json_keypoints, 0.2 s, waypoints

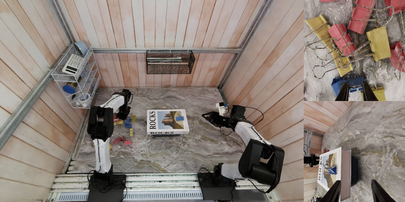R 334 -296 151, 61 58 -54, 0 -68 -73, 47. L 402 257 51, 4 13 -99, 95 -32 0, 20. Camera -122 61 883, 63 -1 -78, -2 -100 0
{"right": {"points": [261.3, -365.3, 216.5, 333.9, -272.6, 175.9, 334.1, -318.5, 126.9]}, "left": {"points": [396.4, 241.4, 169.6, 420.7, 250.2, 50.7, 382.8, 263.0, 50.7]}}

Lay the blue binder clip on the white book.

{"right": {"points": [261.4, -365.4, 216.8, 334.1, -272.7, 176.2, 334.3, -318.8, 127.1]}, "left": {"points": [383.3, 231.6, 197.1, 397.5, 243.5, 78.1, 378.6, 250.0, 78.2]}}
